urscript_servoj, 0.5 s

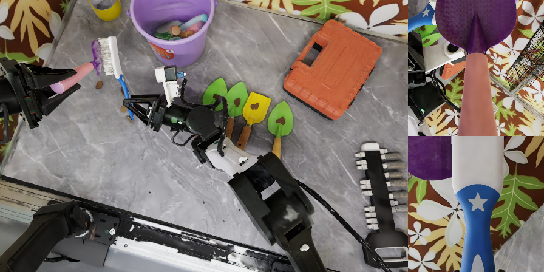R joints 49 143 84 72 -39 63, 314 231 148, 3 99 16, 58 12 -81, 22. L joints 25 64 72 -59 54 -75, 279 283 314, 66 -58 -47, 65 13 75, 25. Camera 146 3 756, 21 6 -98, 25 -97 0
servoj([0.8546, 2.4973, 1.4708, 1.2564, -0.6784, 1.1011]) # right
rq_move(196) # right
servoj([0.4384, 1.1171, 1.2482, -1.0350, 0.9486, -1.3116]) # left
rq_move(188) # left

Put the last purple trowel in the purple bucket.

servoj([0.7569, 2.3140, 1.4357, 1.1852, -0.8686, 1.0855]) # right
rq_move(255) # right
servoj([0.4452, 1.1577, 1.2428, -0.9853, 0.9347, -1.3173]) # left
rq_move(255) # left
